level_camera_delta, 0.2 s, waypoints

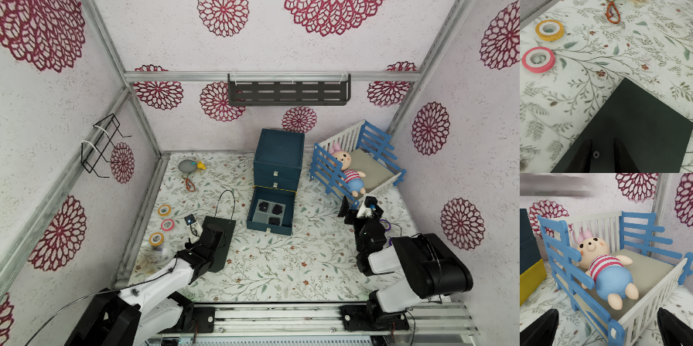R 368 739 478, 14 4 99, 99 1 -14, 94. L -218 822 375, -28 65 70, 89 -8 44, 20. Camera 882, 0 77 64, 100 0 0

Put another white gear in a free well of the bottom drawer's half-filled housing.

R500500500500500500500 L506519498494505500501
